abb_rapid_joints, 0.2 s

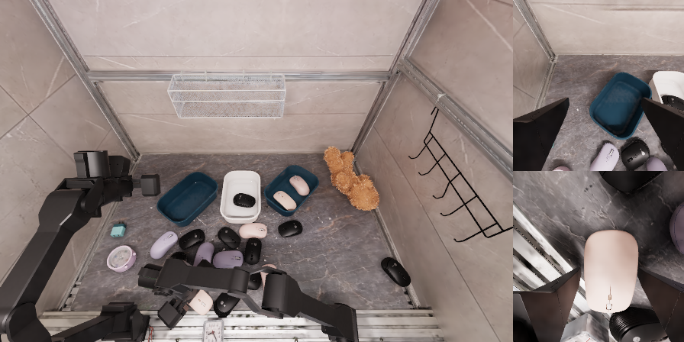R joints 79 135 111 -66 0 25, 85 140 19, -1 0 -100, 81 -59 -1, 67. L joints 0 71 73 -44 1 0, 356 305 283, 76 -1 -65, 0 -100 1, 86. Camera -48 -56 803, 65 -1 -76, -1 -100 0
T_ROB_R: MoveAbsJ [78.8,135.0,110.5,-65.6,-0.4,25.2], vmax, fine, tool0;
T_ROB_R: g_MoveTo 67.4;
T_ROB_L: MoveAbsJ [0.2,70.7,73.3,-43.5,0.8,0.1], vmax, fine, tool0;
T_ROB_L: g_MoveTo 86.0;

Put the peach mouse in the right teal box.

T_ROB_R: MoveAbsJ [78.8,134.9,110.4,-65.6,-0.4,25.2], vmax, fine, tool0;
T_ROB_R: g_MoveTo 42.4;
